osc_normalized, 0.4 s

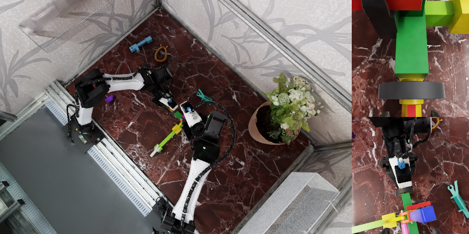R 352 -47 268, 19 70 -69, 97 -23 4, 36. L 365 76 39, 1 -71 -71, -100 -2 0, 35. Camera 179 -152 1166, 15 15 -98, 71 -70 0

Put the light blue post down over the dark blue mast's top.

[0.000, 0.000, 0.000, 0.000, 0.000, 0.000, 0.23, 0.002, -0.001, -0.002, -0.009, 0.009, 0.000, 0.21]
